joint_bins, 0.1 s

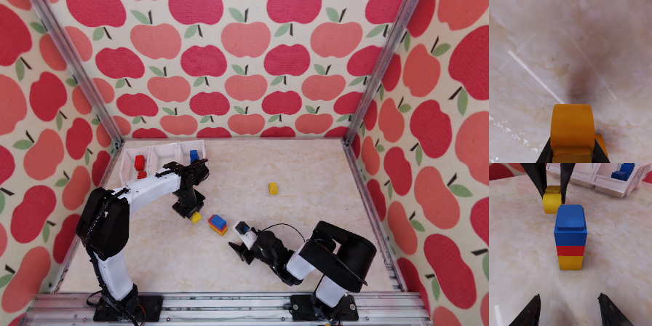R joints 52 93 10 59 -1 0, 211 -30 42, 55 73 -41, 80 -61 0, 56. L joints -30 107 80 -63 0 -80, 297 135 60, -2 0 -100, 77 -64 -2, 31. Camera -132 -66 873, 64 1 -77, 0 -100 -1

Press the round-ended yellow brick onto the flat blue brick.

128 128 128 128 128 128 150 127 129 133 123 129 141 39
